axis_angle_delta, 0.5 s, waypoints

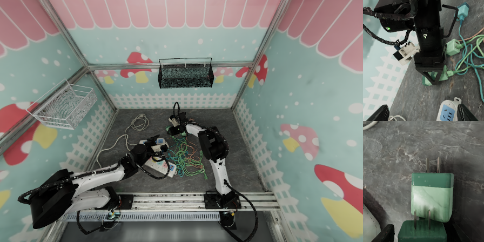R 458 6 31, 25 64 -73, 60 -69 -41, 57. L 306 58 153, 83 -49 -28, -49 -37 -79, 69. Camera -58 -76 795, 63 0 -77, -1 -100 0

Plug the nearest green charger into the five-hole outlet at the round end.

right position: 0.2 0.0 0.0; rotation: 0.23 -0.88 -0.41 0.4; gripper: 5.8
left gripper: 6.9
